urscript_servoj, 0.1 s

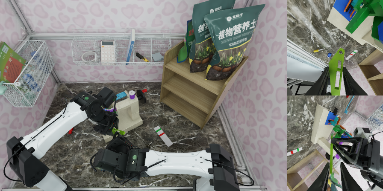R joints 82 91 74 -35 57 -79, 195 51 232, 87 22 -45, 21 65 73, 27. L joints -36 93 91 -77 12 -99, 241 85 191, 1 -28 -96, 89 -44 14, 31. Camera -122 -55 879, 64 0 -77, -1 -100 -1
servoj([1.4295, 1.5819, 1.2913, -0.6106, 0.9887, -1.3741]) # right
rq_move(183) # right
servoj([-0.6239, 1.6319, 1.5804, -1.3393, 0.2163, -1.7341]) # left
rq_move(170) # left

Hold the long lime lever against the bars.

servoj([1.3971, 1.5723, 1.2409, -0.5118, 0.9639, -1.4295]) # right
rq_move(184) # right
rq_move(255) # left
